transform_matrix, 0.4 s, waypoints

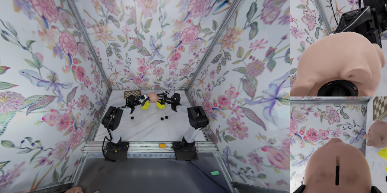R 410 -74 230, 34 94 -1, -2 0 -100, 77. L 392 22 230, 37 -93 0, -87 -35 -33, 1. Camera -133 55 885, 65 0 -76, 0 -100 0
right matrix: 0.942 -0.015 0.335 0.410 -0.335 -0.004 0.942 -0.074 -0.013 -1.000 -0.009 0.230; gripper: 0.077
left matrix: -0.310 -0.874 0.374 0.392 -0.126 -0.352 -0.927 0.022 0.942 -0.335 -0.001 0.230; gripper: 0.001

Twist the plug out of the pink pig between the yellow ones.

right matrix: 0.941 -0.014 0.337 0.409 -0.337 -0.003 0.942 -0.072 -0.012 -1.000 -0.007 0.231; gripper: 0.036
left matrix: 0.464 -0.807 0.364 0.391 0.174 -0.320 -0.931 0.021 0.869 0.496 -0.008 0.231; gripper: 0.000
